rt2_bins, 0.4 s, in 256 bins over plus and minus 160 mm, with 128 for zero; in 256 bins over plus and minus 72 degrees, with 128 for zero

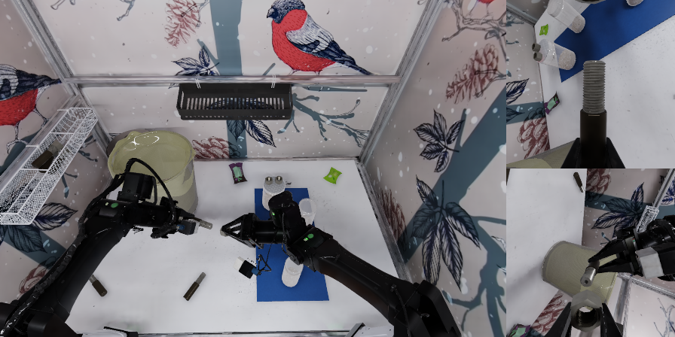R 262 33 252, 20 92 -34, -10 37 92, 27. L 313 155 225, 33 -63 -71, -78 25 -58, 21. Camera -83 -33 894, 67 0 -75, 0 -100 0

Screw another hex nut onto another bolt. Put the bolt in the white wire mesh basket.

0 130 131 127 128 129 128 255 128 127 128 127 128 128 255
